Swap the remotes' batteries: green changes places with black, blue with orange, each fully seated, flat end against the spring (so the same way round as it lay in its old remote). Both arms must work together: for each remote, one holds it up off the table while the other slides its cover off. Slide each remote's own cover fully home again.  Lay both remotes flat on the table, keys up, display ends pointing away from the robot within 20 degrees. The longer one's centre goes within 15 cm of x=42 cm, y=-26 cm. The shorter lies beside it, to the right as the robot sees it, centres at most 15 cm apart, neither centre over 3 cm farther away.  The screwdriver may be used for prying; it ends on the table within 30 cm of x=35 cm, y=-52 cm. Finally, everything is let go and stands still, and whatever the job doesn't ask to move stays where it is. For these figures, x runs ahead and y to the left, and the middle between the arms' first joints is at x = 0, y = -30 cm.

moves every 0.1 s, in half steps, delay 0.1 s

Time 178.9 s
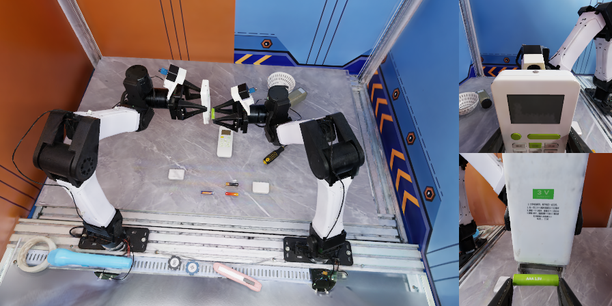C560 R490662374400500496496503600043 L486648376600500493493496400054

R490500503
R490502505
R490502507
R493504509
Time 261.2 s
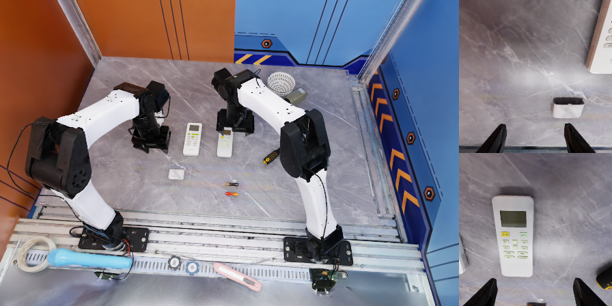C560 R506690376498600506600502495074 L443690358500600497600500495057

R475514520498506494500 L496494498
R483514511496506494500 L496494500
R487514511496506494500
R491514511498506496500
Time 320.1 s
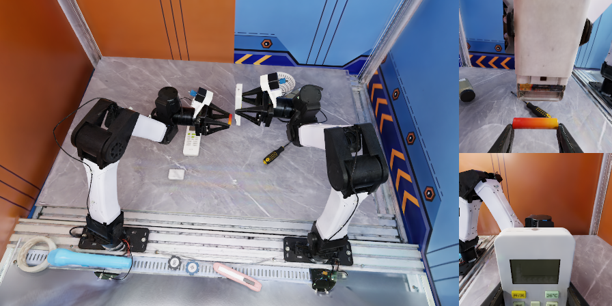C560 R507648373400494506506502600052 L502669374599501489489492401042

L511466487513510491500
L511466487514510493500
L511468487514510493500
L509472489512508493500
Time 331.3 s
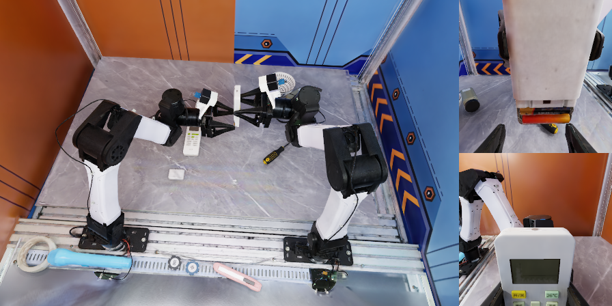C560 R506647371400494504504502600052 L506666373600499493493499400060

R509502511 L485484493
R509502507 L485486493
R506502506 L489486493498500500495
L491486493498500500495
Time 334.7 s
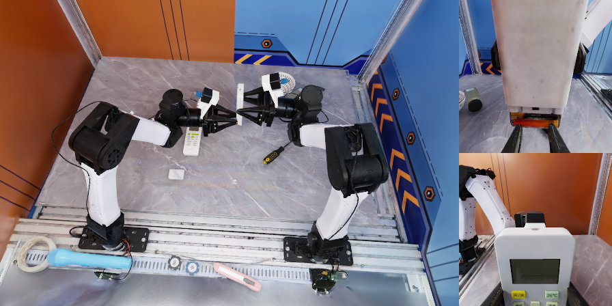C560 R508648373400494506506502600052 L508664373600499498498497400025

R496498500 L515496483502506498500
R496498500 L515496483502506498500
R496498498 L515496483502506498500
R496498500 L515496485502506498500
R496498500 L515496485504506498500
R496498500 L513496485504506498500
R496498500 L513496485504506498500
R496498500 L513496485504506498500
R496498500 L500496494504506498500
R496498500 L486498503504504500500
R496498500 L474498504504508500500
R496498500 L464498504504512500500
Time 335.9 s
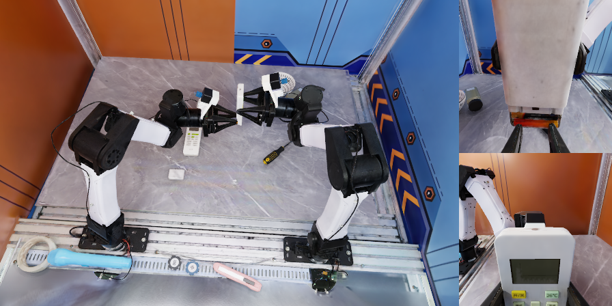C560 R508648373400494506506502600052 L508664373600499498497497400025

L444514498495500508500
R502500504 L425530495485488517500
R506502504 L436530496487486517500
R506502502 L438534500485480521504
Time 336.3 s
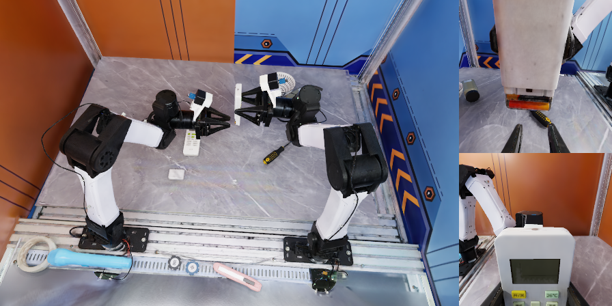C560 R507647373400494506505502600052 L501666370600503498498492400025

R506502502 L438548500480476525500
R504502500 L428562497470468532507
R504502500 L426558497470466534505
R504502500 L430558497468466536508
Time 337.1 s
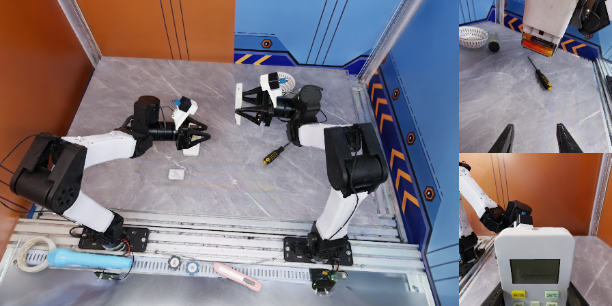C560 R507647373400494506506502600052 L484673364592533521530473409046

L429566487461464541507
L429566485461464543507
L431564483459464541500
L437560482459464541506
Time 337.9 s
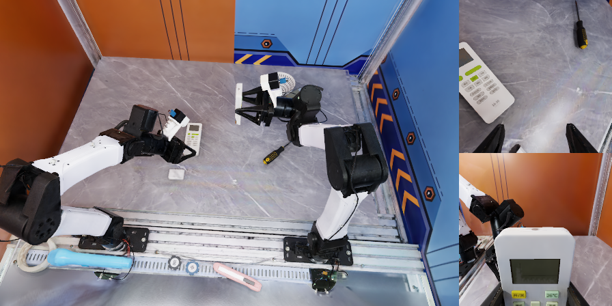C560 R507647373400494506506502600052 L469686357566570529566466433062

L459530487466462536500
L459532485466462536500
L459532485465460538500
L459536483463460539505
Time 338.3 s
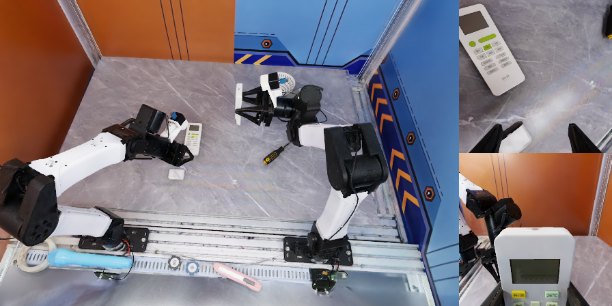C560 R507647373400494506506501600052 L466689354549583527580470448065

L461540483461460541505
L460542479461460541505
L462540476463460541500
L467530482472468530500
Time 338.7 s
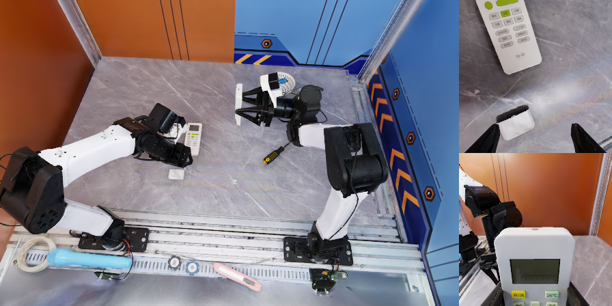C560 R507647373400494506506502600052 L463693351530593519591478465071

L467526484474470530500
L469524486474472528500
L473524486474472528500
L475520488479478521500
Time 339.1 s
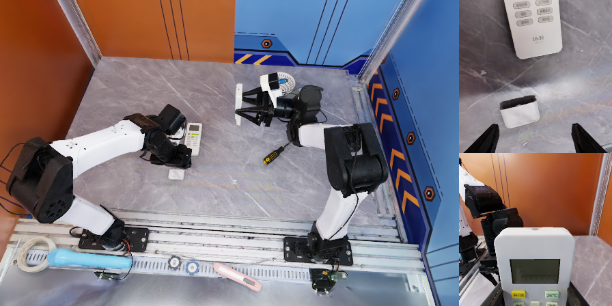C560 R507647373400494506506502600052 L461696349516598512597486480072

L473520484479480521500
L475520484478480524500
L477522484476478526500
L475522484476480526500
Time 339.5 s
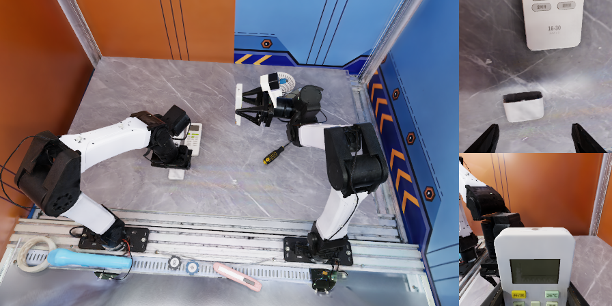C560 R507648373400494506506502600052 L460698348509599507599492488072

L475516486481484521500
L475512488485488517500
L479508489489492513500
L481508493489492511500
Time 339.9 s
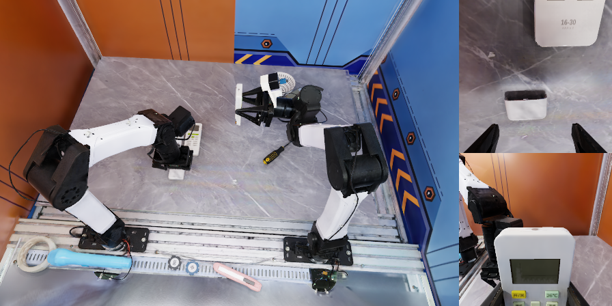C560 R507648373400494506506502600052 L459699347505600503600496493072

L481508493489494511500
L481508493489494511500
L484508495491496509500
L488506495494496506500
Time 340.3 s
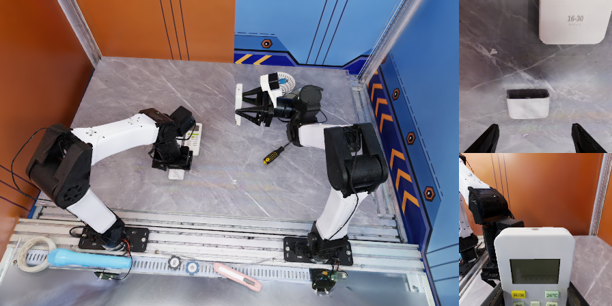C560 R507648373400494506506502600052 L459699346501600500600499494072

L492502497
L494500500
hold
hold
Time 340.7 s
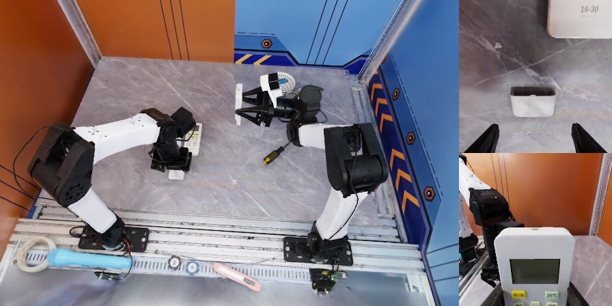C560 R507648373400494506506502600052 L458700345500600499600500495072

hold
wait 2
L500514500
L498526498
L498530498
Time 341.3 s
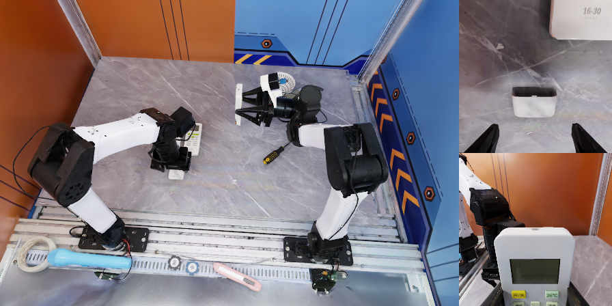C560 R507648373400494506506502600052 L457700346500600499600500495072

L496536494
L496534494
L496532494
L496526494
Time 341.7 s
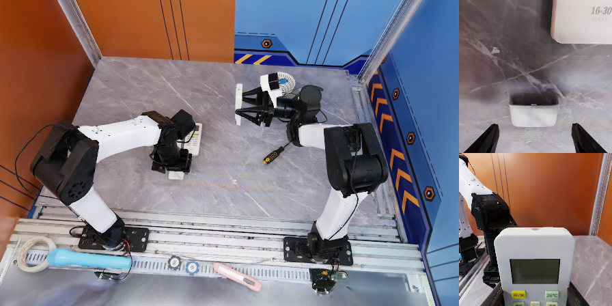C560 R507648373400494506506502600052 L457703346500600499600500495072

L496526494
L496528494
L496532494
L493528492
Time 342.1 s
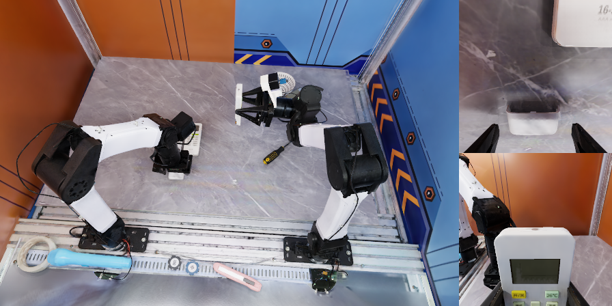C560 R507648373400494506506502600052 L457706346500600499600500495072

L496520494
L496514494
L496512494
L493512492
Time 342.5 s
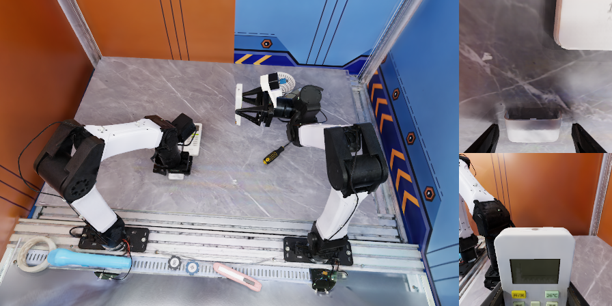C560 R507648373400494506506502600052 L458707346500600500600500495072

L493512492
L495510492
L498506496
hold
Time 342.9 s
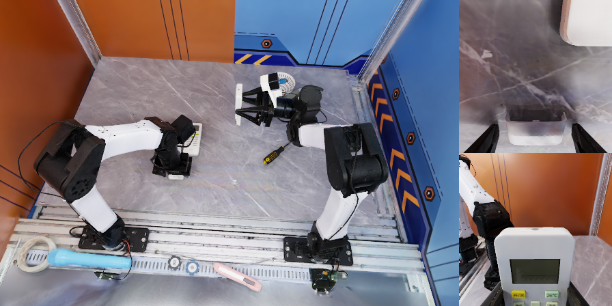C560 R507648373400494506506502600052 L457708345500600499600500495072

hold
hold
L500500498498502500492
L500500498498502500492
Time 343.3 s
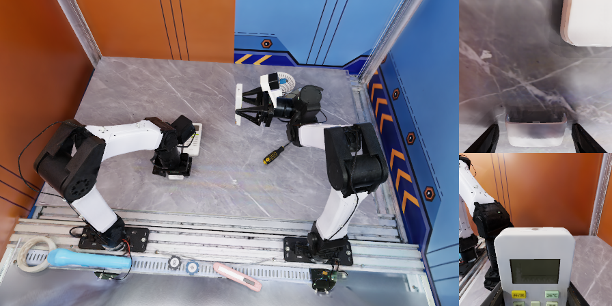C560 R507648373400494506506502600052 L457708345500600499600500495071

L500500498498502500484
L500498498500500500484
L500498498500500500484
L500498498500500500484
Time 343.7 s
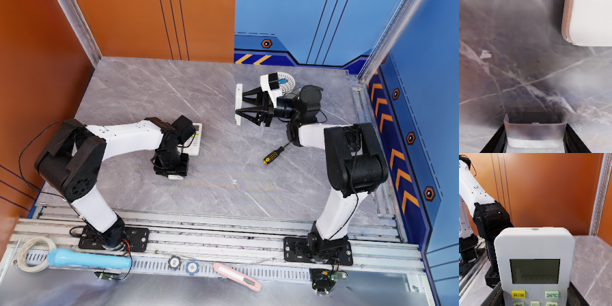C560 R507648373400494506506502600052 L457709345500600499600500495052

L500498498500500500484
L500498498500500500492
L500498498500500500492
L500498500500500500492
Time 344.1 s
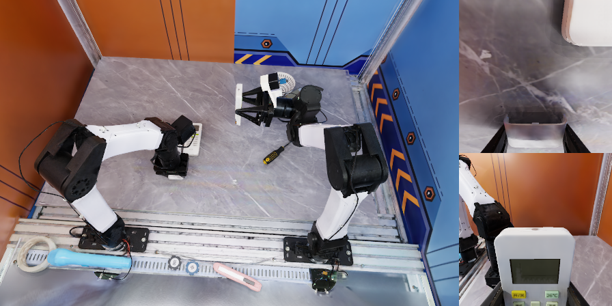C560 R507648373400494506506502600052 L457709345500600499600500495051

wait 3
L504468506506506494490
L507440510511514487490
L513432519520522477490
L520436529528526468490
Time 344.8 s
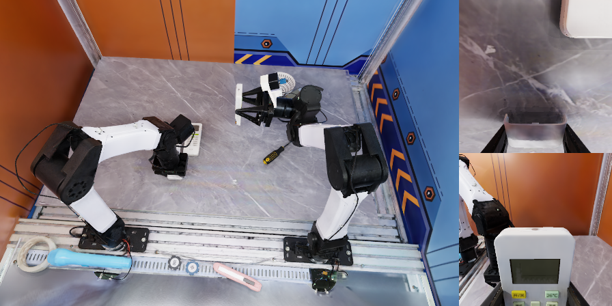C560 R507648373400494506506502600052 L456704345503600502600497491051

L524454530530530466490
L524474528530534466490
L528480530530536466490
L535474538533536462490
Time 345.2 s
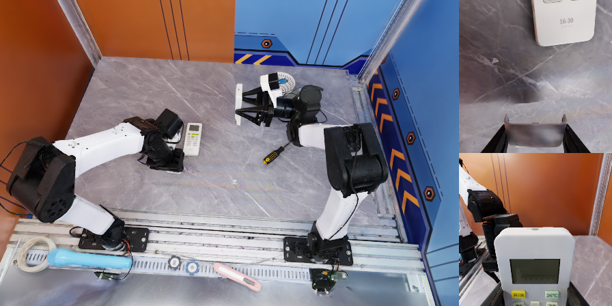C560 R507648373400494506506502600052 L456699347515598511597487480051

L541468543537538459490
L543464543539538457490
L547460545541540457490
L549456545543540457490
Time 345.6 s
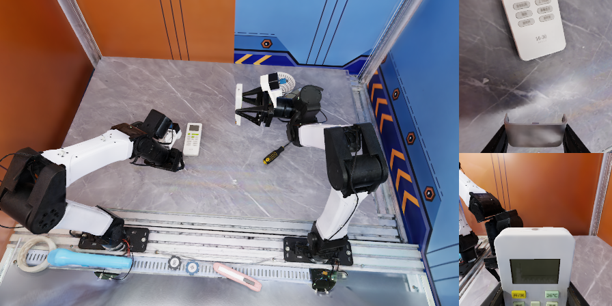C560 R507648373400494506506502600052 L458698350534592519589475463051

L553452546545540455490
L555448546545540455490
L557442546545540455490
L559438546547540455490
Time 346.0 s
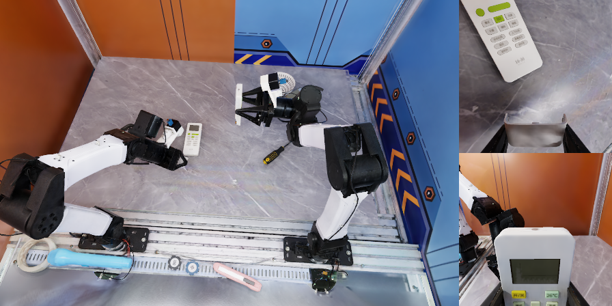C560 R507648373400494506506502600052 L462696354552582524578466447051

L563436544547540455490
L563438542547540455490
L567438540547540455490
L567436540547540455490
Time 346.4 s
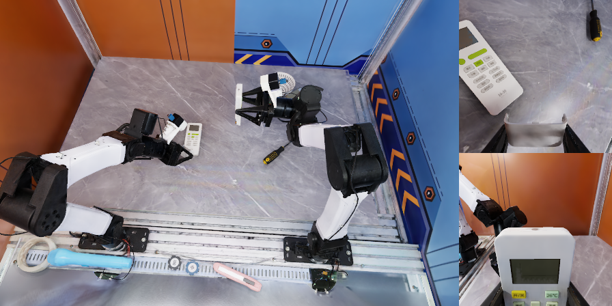C560 R507648373400494506506502600052 L468692358567569527565463433051

L569430539549540455490
L569426539549540453490
L569422537551540452490
L569418537551540452490
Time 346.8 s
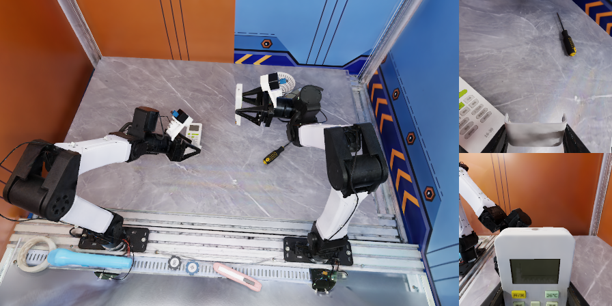C560 R507648373400494506506502600052 L476689362581554524548462421051

L569410537555540452490
L569402537557538452490
L575394537561538452490
L578390533561536450490
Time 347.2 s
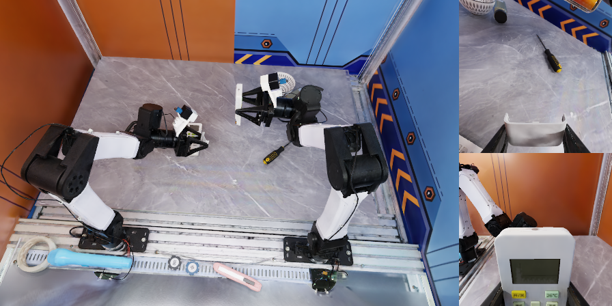C560 R507648373400494506506502600052 L484684368593534518529469409051

L586384526561532452490
L591380518563526452490
L577392511553520460490
L557408506544514469490
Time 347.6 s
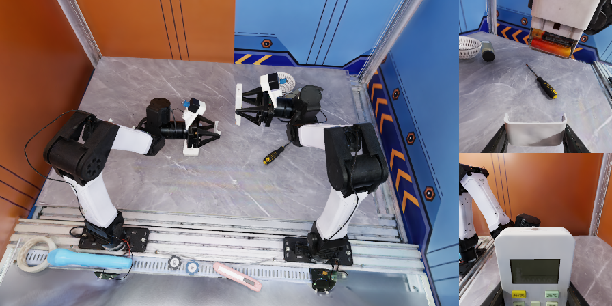C560 R507648373400494506506502600052 L495677371598517512515481403051

L536428504533508478490
L530440504527506482490
L530452504523506484490
L530456506521504487490
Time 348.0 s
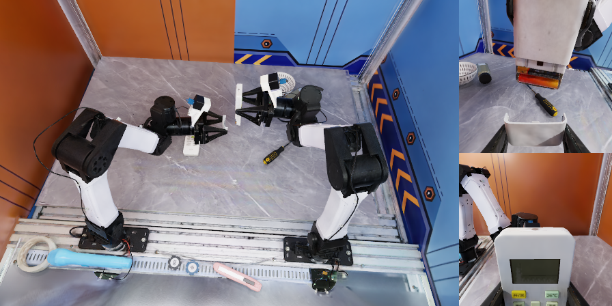C560 R507648373400494506506502600052 L500671372599509510511489401051

L528458506521504487490
L522458504521504487490
L516460505519504489490
L514462503517502489490
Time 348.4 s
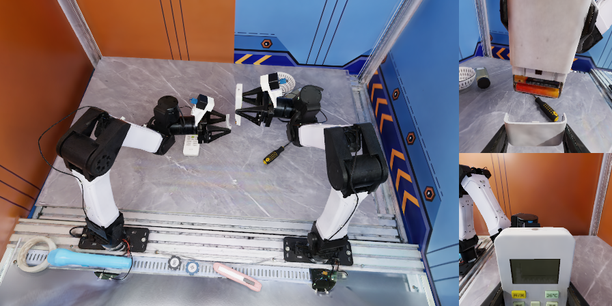C560 R507648373400494506506502600052 L502671372599507509510491401051

L512462503517502489490
L512462503517502489490
L512464503517504489490
L510468501515504491490
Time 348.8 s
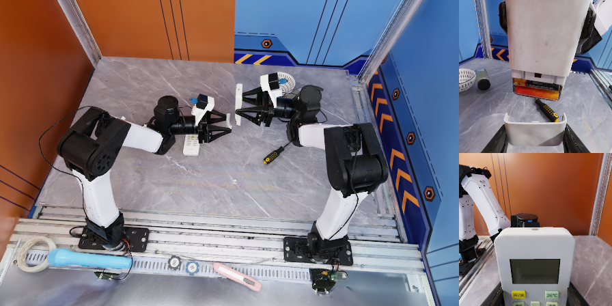C560 R507648373400494506506502600052 L503669372599506509510492401051

L506476502512502493490
L502486498508502495490
L502492498
hold
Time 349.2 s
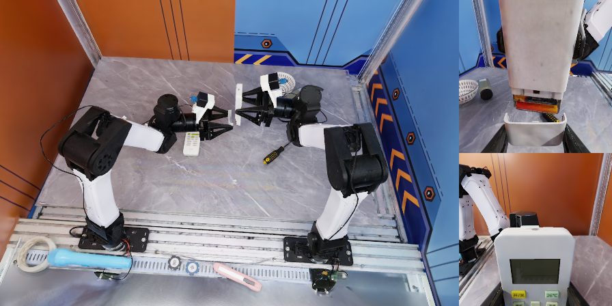C560 R507648373400494506506502600052 L504666373600502509509498400051

hold
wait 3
L506502498
L512502495
L516502495
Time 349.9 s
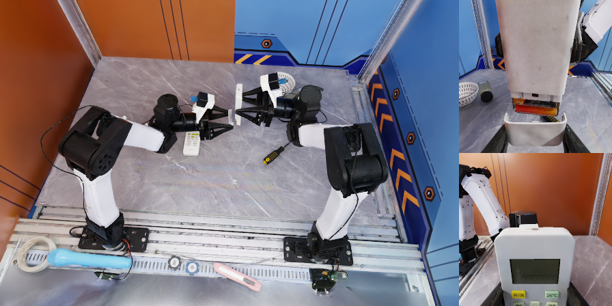C560 R507648373400494506506502600052 L504665372600501508508499400051

L516502497
L510502501
L504502506
L501504514
